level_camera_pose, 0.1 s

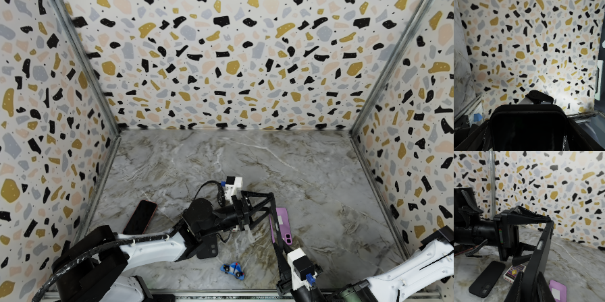R 136 602 219, -39 -2 92, 91 -13 38, 14. L 117 615 338, 95 -14 27, -13 -99 -5, 74. Camera 889, 1 76 65, 100 -1 0
R534651305461498592591487538014 L529654335595486527487401495074

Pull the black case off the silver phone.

R530650300454500589588492546000 L529651335594486531488401494064
